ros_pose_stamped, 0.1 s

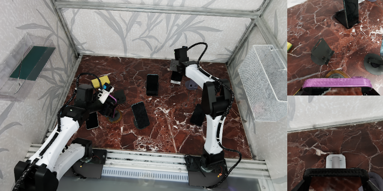R 561 -177 138, 72 -11 -68, -16 -99 -1, 72. L 248 204 167, 63 -45 -64, -58 -81 0, 72. Camera -179 12 898, 55 3 -84, 7 -100 1
right_pose: {position: {x: 0.5614, y: -0.1771, z: 0.1378}, orientation: {x: 0.914, y: -0.074, z: 0.397, w: 0.027}}
right_gripper: {position: 0.0719}
left_pose: {position: {x: 0.2475, y: 0.2041, z: 0.1668}, orientation: {x: 0.861, y: -0.278, z: 0.406, w: 0.130}}
left_gripper: {position: 0.0716}

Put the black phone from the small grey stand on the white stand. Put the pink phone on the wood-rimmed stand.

right_pose: {position: {x: 0.5608, y: -0.1763, z: 0.1329}, orientation: {x: 0.915, y: -0.073, z: 0.395, w: 0.027}}
right_gripper: {position: 0.0311}
left_pose: {position: {x: 0.2467, y: 0.2039, z: 0.1642}, orientation: {x: 0.858, y: -0.281, z: 0.409, w: 0.131}}
left_gripper: {position: 0.0306}
